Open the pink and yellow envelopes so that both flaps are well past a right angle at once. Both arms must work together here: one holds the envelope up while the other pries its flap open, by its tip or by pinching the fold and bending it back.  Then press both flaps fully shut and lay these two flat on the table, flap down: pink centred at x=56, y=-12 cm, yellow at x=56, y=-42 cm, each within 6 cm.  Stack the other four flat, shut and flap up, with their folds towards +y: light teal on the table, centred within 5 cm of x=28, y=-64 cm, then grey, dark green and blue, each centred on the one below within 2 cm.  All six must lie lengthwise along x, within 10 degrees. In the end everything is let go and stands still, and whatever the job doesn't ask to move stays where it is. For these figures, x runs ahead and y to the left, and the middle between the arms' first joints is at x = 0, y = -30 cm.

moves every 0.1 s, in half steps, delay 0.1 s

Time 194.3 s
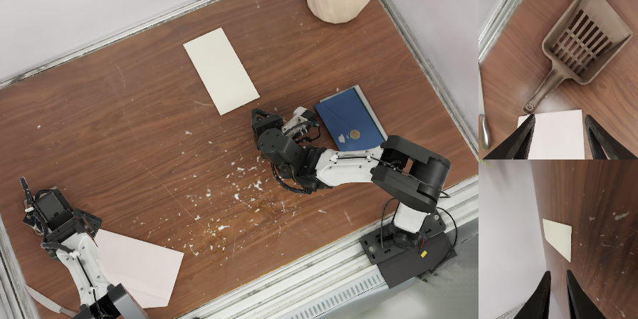C572 R513835383466549580519587454023 L409846311478597511538498592073

L495540487496488502500
L498540486496492502500
L500540486494494501500
L499538487494496501500
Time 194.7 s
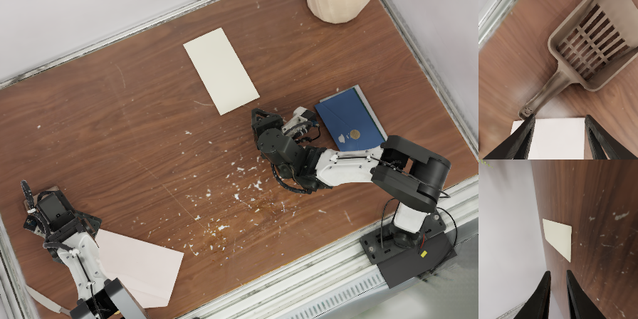C572 R513835383466549580519587454023 L409849311477597511534497594073

L499538487494498501500
L500538486494498501500
L502534484493498503500
L500526486493498503500
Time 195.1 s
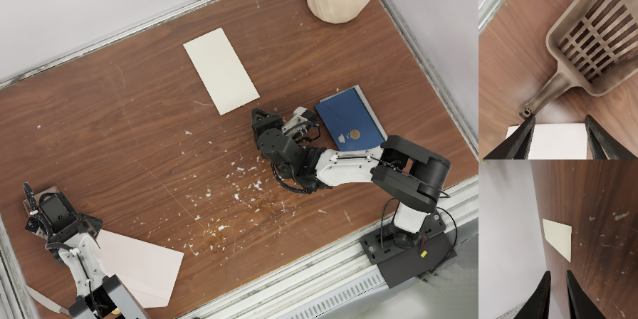C572 R513835383466549580519587454023 L408852311476596511533497594073

L502524484494498501500
L503524485493498500500
L504524483493498500500
L504524483493498500500
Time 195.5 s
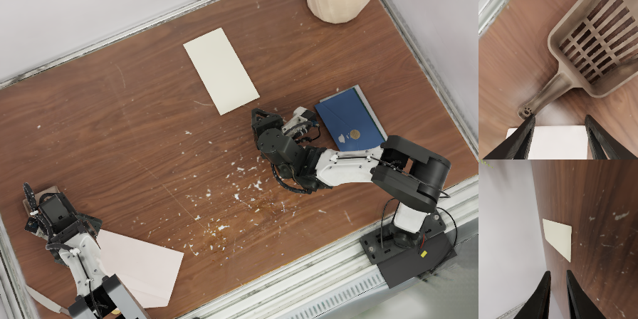C572 R513835383466549580519587454023 L408852311475596511533498594073

L506524485492500497500
L509524484493500495500
L510522485493500495500
L510524485495500494500
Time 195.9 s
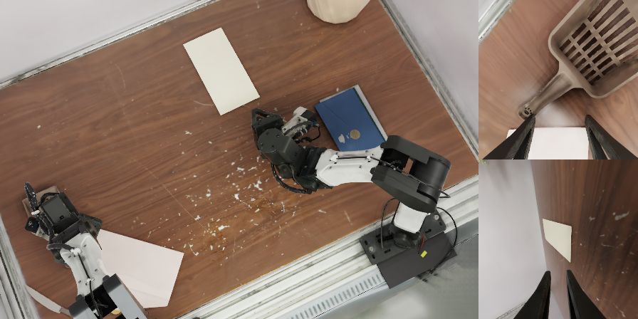C572 R513835383466549580519587454023 L408852311473596511533498594073

L510522485495500494500
L510522485495500494500
L512522487495500494500
L512522487495500494500
L515510486495500494500
L517496483495500494500
L526498477495496494500
L533498474495492494500
L543498467496488495500
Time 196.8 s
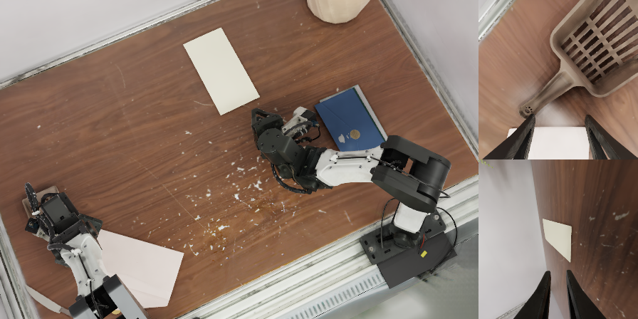C572 R513835383466549580519587454023 L409852309474596510532499595073

L546496467498486496500
L546492464500484500500
L544492463498482499500
L537492465499478502500
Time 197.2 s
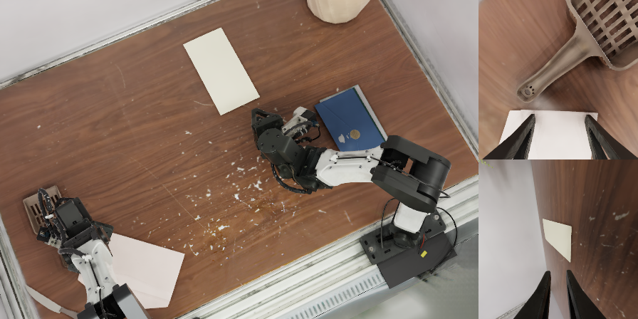C572 R513835383466549580519587454023 L417853305476597508526499596073

L532492466499476502500
L519494474499482502500
L508492481497488500500
L494470488496494502500
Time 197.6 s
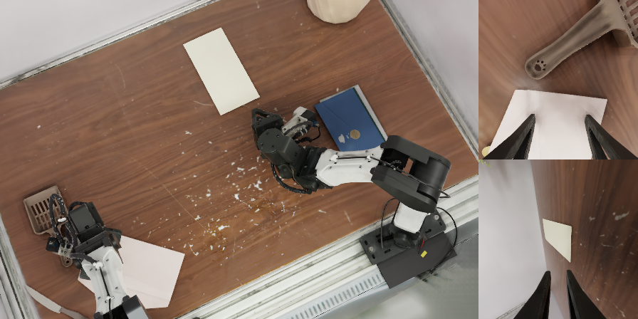C572 R513835383466549580519587454023 L421853302476597506518498598073

L484448491
L478436496
L477436501
L486458492
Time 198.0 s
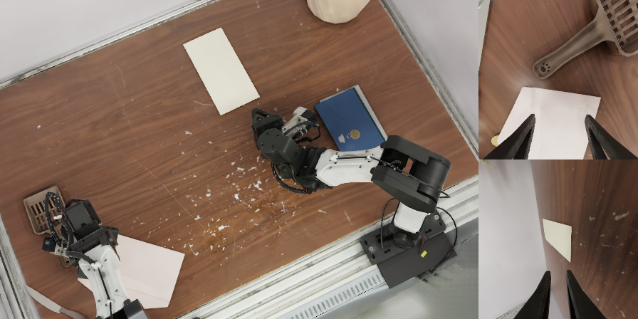C572 R513835383466549580519587454023 L419846303475597506516498599073

L495476487
L497482488
L493482493
L492482494
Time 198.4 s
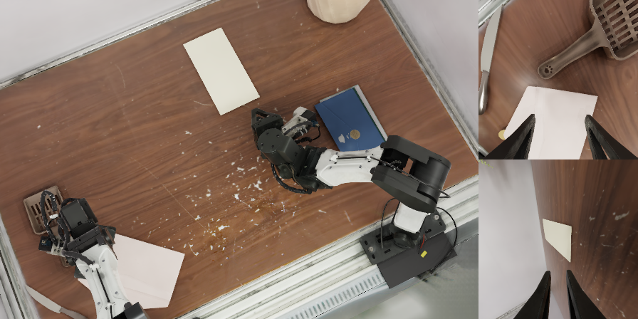C572 R513835383466549580519587454023 L419846302476597504516500599073

L491480496
L491482499
L494488501
L497496500
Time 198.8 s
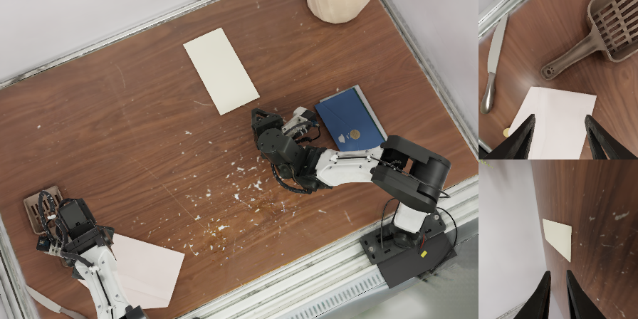C572 R513835383466549580519587454023 L418843302475597505517500599073

hold
hold
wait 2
L477486515502506501500
L455472529502514501500
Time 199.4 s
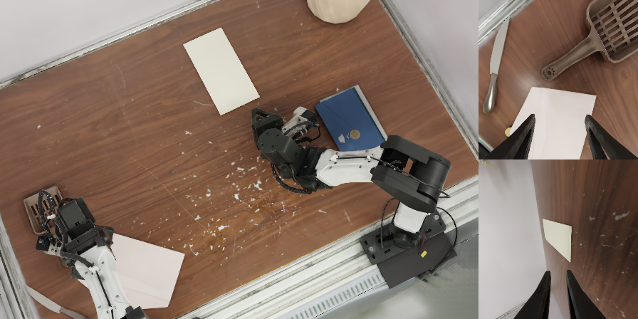C572 R513835383466549580519587454023 L418843302474597504518500598073

L450470536500516500500
L461512531498520496500
L480550520497522493500
L490570515496520492500
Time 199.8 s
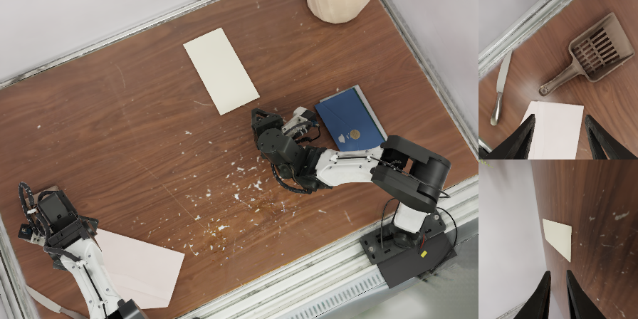C572 R513835383466549580519587454023 L409840306473596506524501597073

L490566517499518494500
L494548518502514497500
L501542513504508498500
L506540509505506496500
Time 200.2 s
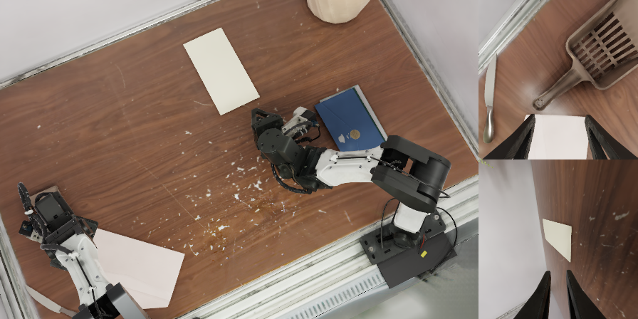C572 R513835383466549580519587454023 L407846308473596507530502595073

L509544504502504494500
L510544503502502494500
L510540503
L510534503
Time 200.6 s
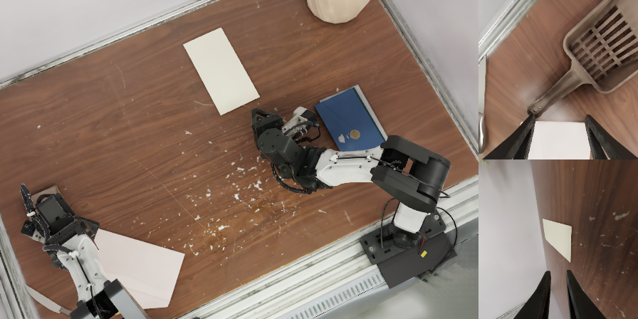C572 R513835383466549580519587454023 L407850308474596507531501595073

L513534502
L514536500
L517536500499502494500
L514530500499502494500
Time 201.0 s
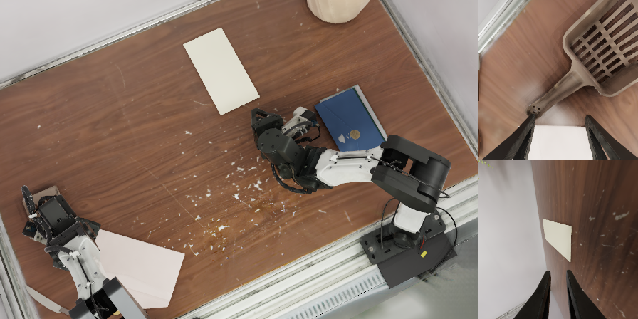C572 R513835383466549580519587454023 L407852307473596508531501595073

L513524502
L513522499
L513522499
L513522499
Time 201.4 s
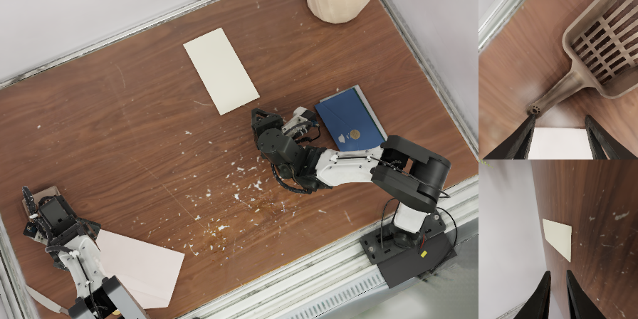C572 R513835383466549580519587454023 L407852308473596508531501595073

L513520499
L514520498
L511518498
L512518497499500494500
